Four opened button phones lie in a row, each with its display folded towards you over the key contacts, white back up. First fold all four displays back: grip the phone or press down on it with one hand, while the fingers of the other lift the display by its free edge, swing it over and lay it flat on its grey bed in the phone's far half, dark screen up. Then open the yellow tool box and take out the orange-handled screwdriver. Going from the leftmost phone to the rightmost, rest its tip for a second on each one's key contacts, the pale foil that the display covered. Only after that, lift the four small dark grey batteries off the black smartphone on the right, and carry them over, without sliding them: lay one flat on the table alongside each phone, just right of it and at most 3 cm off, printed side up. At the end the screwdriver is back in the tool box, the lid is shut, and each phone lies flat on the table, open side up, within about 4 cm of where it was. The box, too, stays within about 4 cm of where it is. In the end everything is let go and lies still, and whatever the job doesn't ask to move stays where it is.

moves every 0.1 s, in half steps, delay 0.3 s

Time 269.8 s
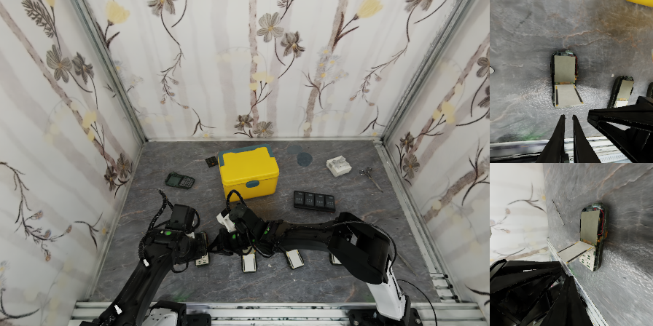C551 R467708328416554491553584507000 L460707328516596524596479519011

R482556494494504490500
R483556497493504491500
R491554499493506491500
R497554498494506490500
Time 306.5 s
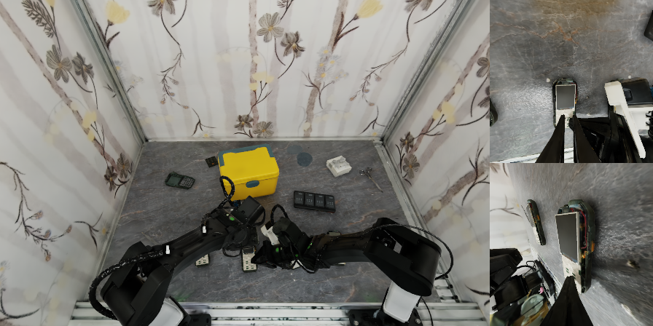C551 R503720323423564500564577498000 L499709336519596522597478509011

R582482495496500495500 L499466497
R580510487493500484540 L506480494498498496490
R562526479493496477540 L512490491496498491490
R543530475496494472539 L534492490495496476500
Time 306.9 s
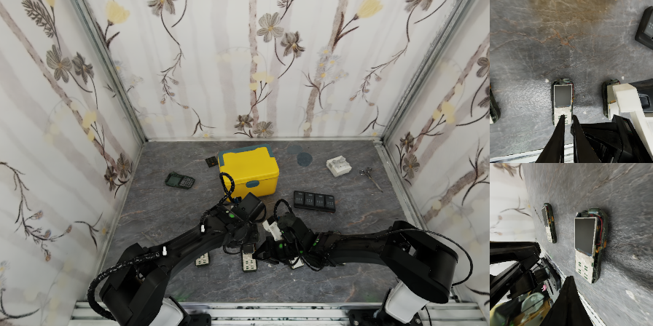C551 R505711325420560502560580502000 L500704337520595523597477508011

R540528475498492468515 L553490490496496463500
R541520482503494467508 L566492491497496454500
R539512489506494466500 L569498490496496451500
R542514488507494465500 L568506492494496455500
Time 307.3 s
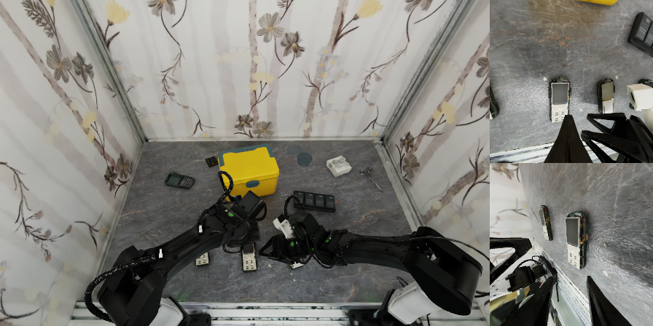C551 R514710325423564502564576502050 L502701337524594523596473510000

R546518485506494462500 L567506493496496456500
R550522483506494459500 L561508495498496457500
R554522483507494457500 L554510495500498458500
R556520484510494457500 L548510498500498461500
